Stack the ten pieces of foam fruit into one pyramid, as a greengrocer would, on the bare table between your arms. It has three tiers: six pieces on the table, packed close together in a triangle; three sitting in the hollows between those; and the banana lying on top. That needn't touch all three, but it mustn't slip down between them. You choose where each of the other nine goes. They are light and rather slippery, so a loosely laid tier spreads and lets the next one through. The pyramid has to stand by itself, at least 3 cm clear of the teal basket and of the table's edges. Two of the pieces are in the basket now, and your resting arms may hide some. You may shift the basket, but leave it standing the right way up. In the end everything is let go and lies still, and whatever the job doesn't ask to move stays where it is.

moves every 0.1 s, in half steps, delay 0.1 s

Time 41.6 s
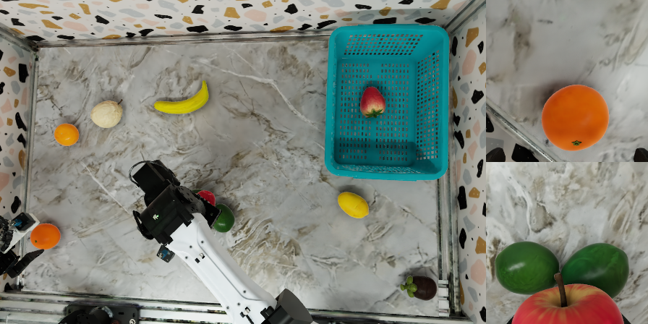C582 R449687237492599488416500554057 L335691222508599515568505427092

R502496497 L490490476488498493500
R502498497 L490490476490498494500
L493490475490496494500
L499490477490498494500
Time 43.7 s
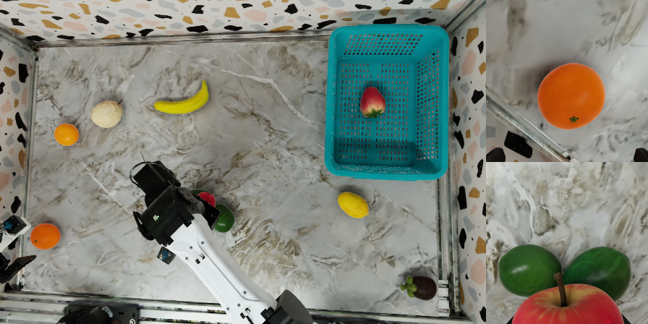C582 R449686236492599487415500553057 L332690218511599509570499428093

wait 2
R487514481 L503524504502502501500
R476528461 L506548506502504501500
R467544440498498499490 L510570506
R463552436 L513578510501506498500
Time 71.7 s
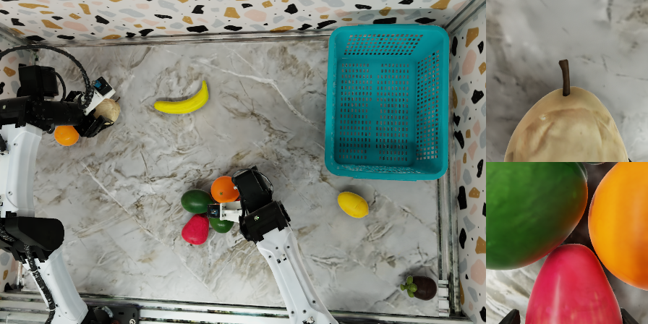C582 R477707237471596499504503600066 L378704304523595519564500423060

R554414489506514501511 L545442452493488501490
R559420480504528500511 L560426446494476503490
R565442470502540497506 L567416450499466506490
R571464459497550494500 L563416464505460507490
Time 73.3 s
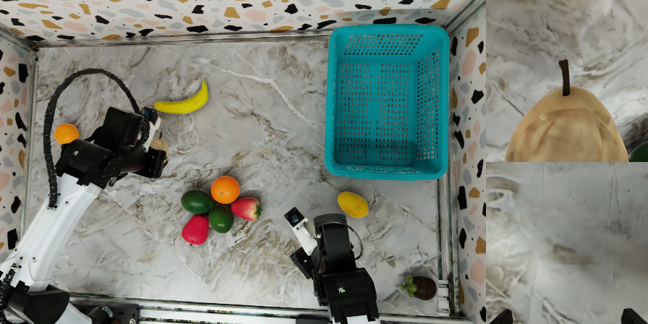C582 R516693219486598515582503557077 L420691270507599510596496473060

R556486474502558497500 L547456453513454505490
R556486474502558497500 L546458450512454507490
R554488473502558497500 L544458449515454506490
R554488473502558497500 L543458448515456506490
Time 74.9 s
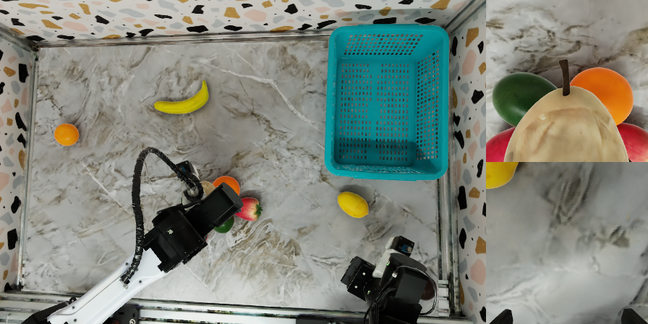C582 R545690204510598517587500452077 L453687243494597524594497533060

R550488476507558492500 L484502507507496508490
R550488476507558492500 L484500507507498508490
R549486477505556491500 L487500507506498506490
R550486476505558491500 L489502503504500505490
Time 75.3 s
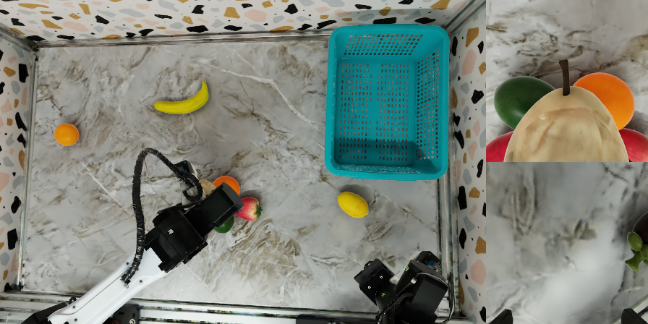C582 R553690200516598513567499426077 L452688244492596526594498534060

R552486476505558491500 L495498502
R554484477506558490500 L499494502
R555484480504556489500 L502492501
R558480482505556487500 L503492499
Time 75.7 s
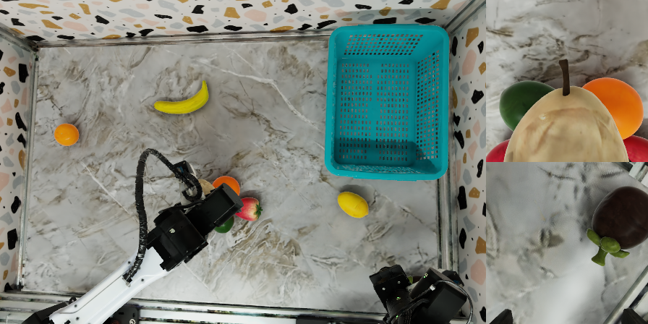C582 R559691196519598508543498410077 L451689245490596527594500535060

R559478485508554486500 L503492499
R559474489509550484500 L503494499
R551474494509542484500 L503494499
R542474503506528485500 L503494499
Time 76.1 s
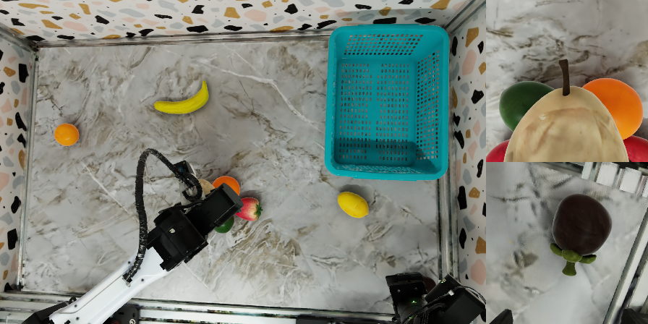C582 R564691191521598501519497402077 L451689245490596527594500535060

R539474504506522485500 L503494499
R537474503506522485500 L500494500
R539476499506522485500 L500494500
R539476499506522485500 L500494500
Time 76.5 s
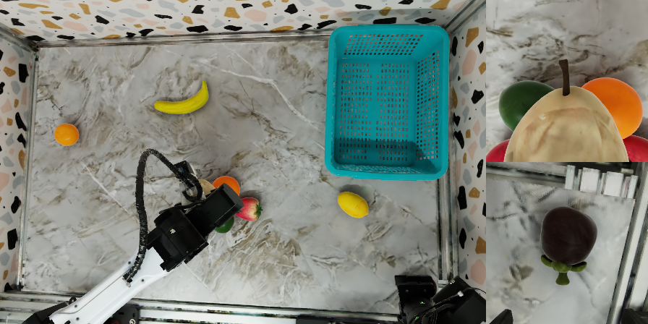C582 R567690190522597499508497400077 L451689244490596527594500535060

R541476500506522485500 L500494500
R540474502506520485500 L500496500
R534476505506514485500
R528476507506510485500
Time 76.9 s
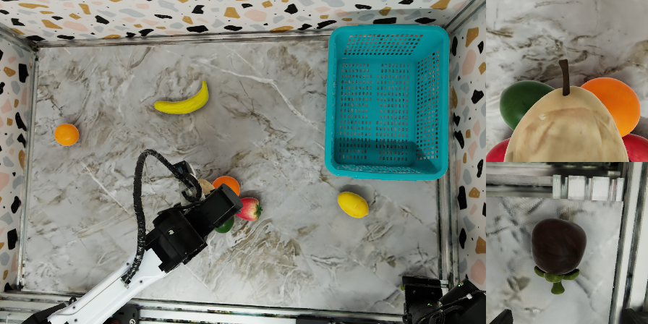C582 R569690189523597497498498400077 L451688245491596527594499535060

R526476507505506487500
R524478507503506486500
R524476507503504486500
R522480506504504489500
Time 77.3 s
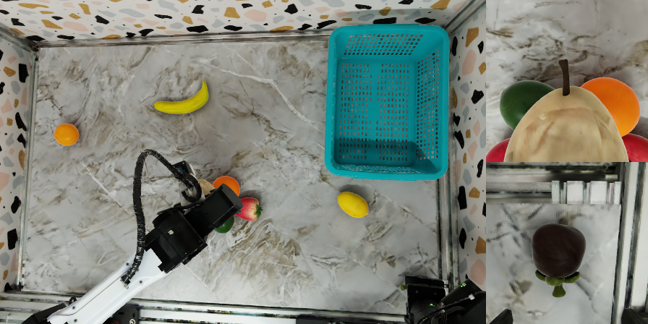C582 R571689189525597497496498400077 L451688245491596527594499535060

R514486503502502492500
R508492502
R502496501
hold
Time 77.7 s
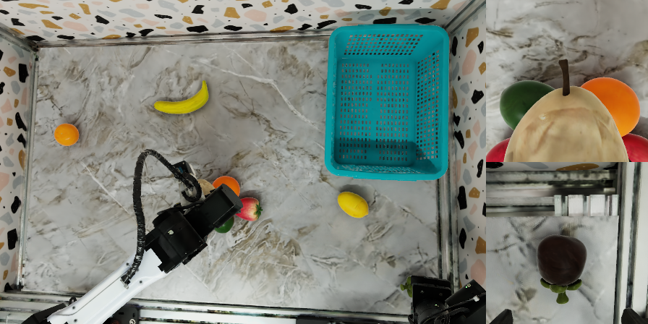C582 R573688190528596498494499400077 L451688245491596527594499535060

hold
hold
hold
hold
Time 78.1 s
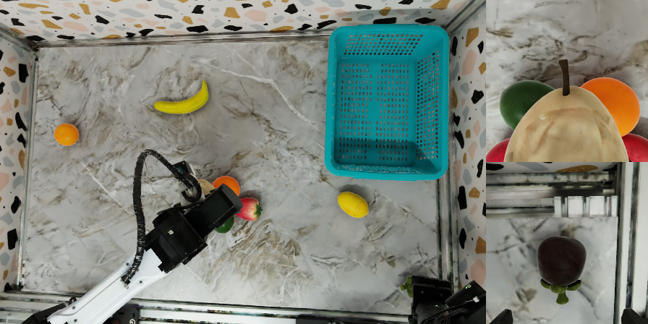C582 R573687190529596498494500400077 L451688245491596527594499535060

hold
R508522502500498500500 L493514521
R516546504500496500500 L484528544500498500490
R520568505500494500500 L478540563
R518586501497490505500 L471554576
R517580503498490503500 L478570572
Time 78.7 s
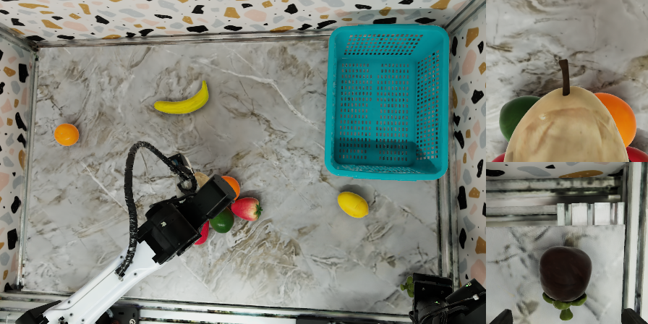C582 R575692190530595498494500400077 L449688250492595529593497536060

R517564507501490503500 L488576562495502504490
R511550509502490501500 L499564547
R505542507503492504500 L506556533
R500540504502494505500 L509550521
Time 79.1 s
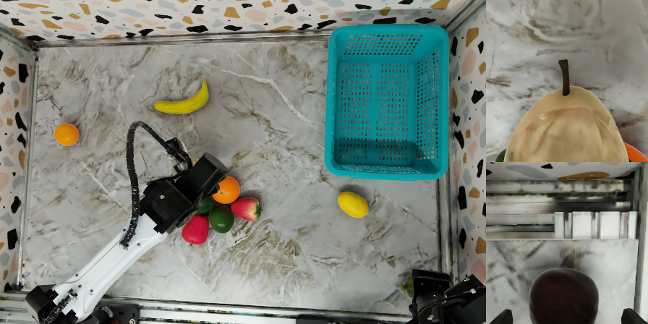C582 R579700190531595498496500400077 L445696258491596527593499537060

R495538502501494507500 L507552516499504502490
R491536500501494507500 L504558509
R488532498501494507500 L500558504495502504490
R486528497500494509500 L498558499494502506490
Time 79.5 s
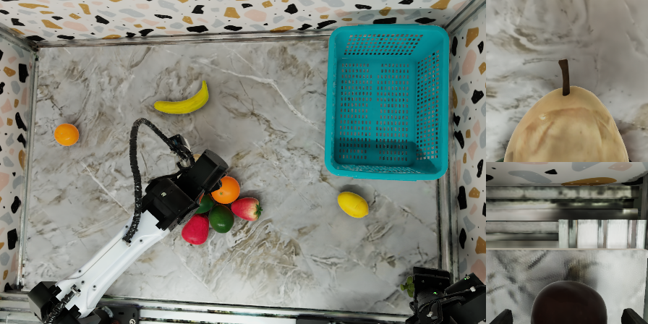C582 R580702191533594499496501400077 L446698261493595530594496535060

R483526497500494509500 L498554495494502506490
R483524497497494510500 L501554494495500504490
R481524496497496510500 L500554491495500504490
R481524496497496510500 L501550494495500504490
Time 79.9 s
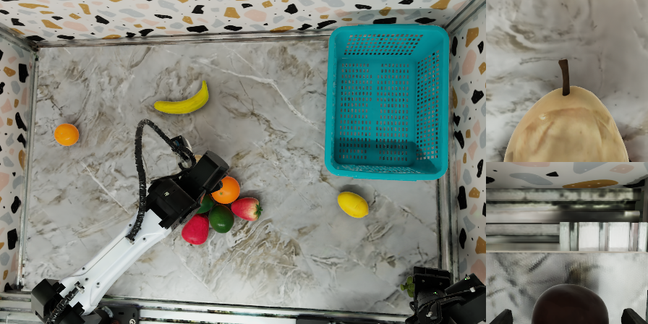C582 R581703191533594500496501400077 L446701260493595529594496534060

R484520496498496508500 L502542497495500504490
R489512499499496506500 L503536499
R495506502 L502536497495500504490
L500536496495500504490
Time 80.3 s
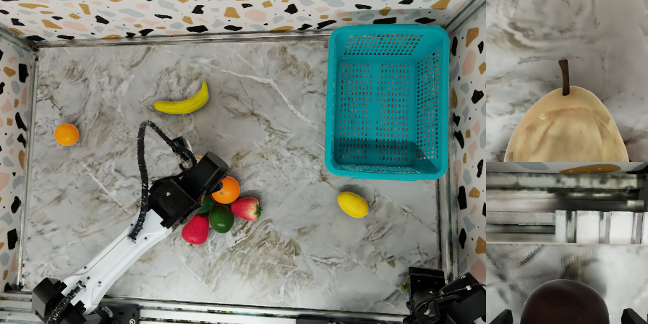C582 R579705190530595499498500400077 L446702260493595529594496534060

L500538496495500504490
L500534496495500504490
L498524495495500504490
L499510497
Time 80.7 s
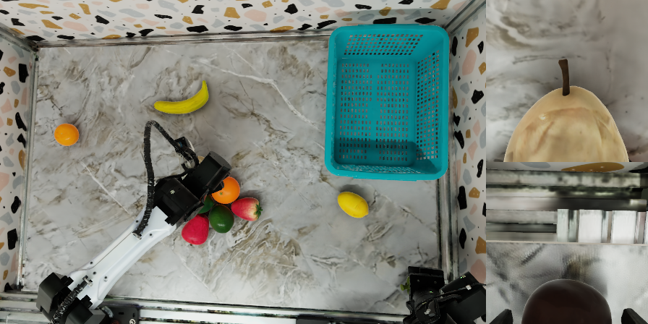C582 R579706191529596499498500400077 L446706260492596528594498534060

hold
hold
hold
R501500498500500500493 L501500498500500500521
R501500498500500500493 L501500498500500500521
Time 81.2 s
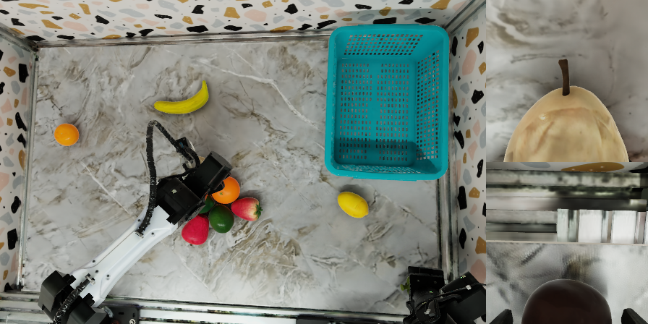C582 R579706191529596499498500400075 L446707260491596528594499534063

R500500500500500500486 L500500500500500500515
R500500500500500500486
R500500500500500500486
R500500500500502500486
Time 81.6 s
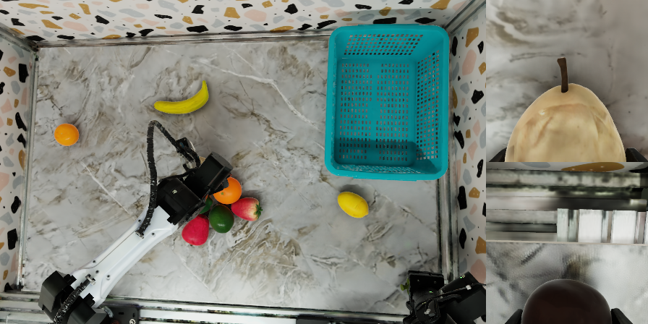C582 R579706191529596499499500400057 L446707260491596528594499534080

R500500500500500500486
R500500500500500500486
R501500498500502500486
R500498500500500500493
